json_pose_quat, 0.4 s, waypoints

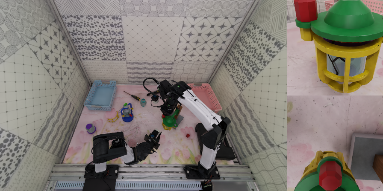R 296 -88 220, 8 6 -99, 82 -57 4, 34. L 204 -45 115, 79 -61 -11, -61 -79 -2, 21. Camera -112 59 886, 63 0 -77, 1 -100 1
{"right": {"position": [0.296, -0.088, 0.220], "rotation": [0.005, -0.884, -0.465, -0.050], "gripper": 0.034}, "left": {"position": [0.204, -0.045, 0.115], "rotation": [0.207, 0.704, -0.249, 0.632], "gripper": 0.021}}

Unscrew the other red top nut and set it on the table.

{"right": {"position": [0.299, -0.079, 0.227], "rotation": [0.038, -0.996, -0.056, -0.051]}, "left": {"position": [0.202, -0.052, 0.122], "rotation": [0.226, 0.693, -0.251, 0.636], "gripper": 0.022}}
